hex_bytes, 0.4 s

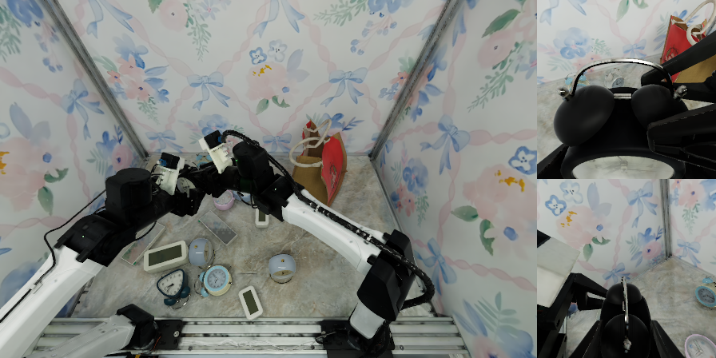R -183 439 375, -91 22 36, 41 30 86, 42. L -215 483 362, 34 47 81, 92 -1 -38, 84. Camera 796, 0 78 63, 100 0 0

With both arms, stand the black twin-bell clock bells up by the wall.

8C67147D77AB802653B948A38057457FD9AB7FC54D
